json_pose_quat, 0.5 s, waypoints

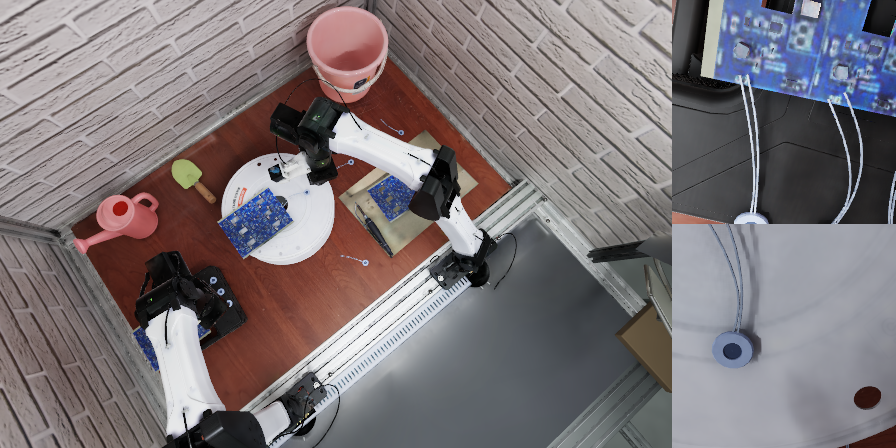R 409 -113 145, 1 9 -100, 94 -33 -2, 36. L 314 284 110, -2 8 -100, 98 20 0, 36. Camera 145 41 918, 17 -14 -98, -63 -78 0
{"right": {"position": [0.409, -0.113, 0.145], "rotation": [0.033, -0.816, -0.577, -0.031], "gripper": 0.036}, "left": {"position": [0.314, 0.284, 0.110], "rotation": [0.031, -0.632, -0.774, -0.026], "gripper": 0.036}}

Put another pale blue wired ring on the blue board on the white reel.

{"right": {"position": [0.425, -0.205, 0.115], "rotation": [0.010, -0.877, -0.481, -0.011], "gripper": 0.035}, "left": {"rotation": [0.031, -0.632, -0.774, -0.027]}}
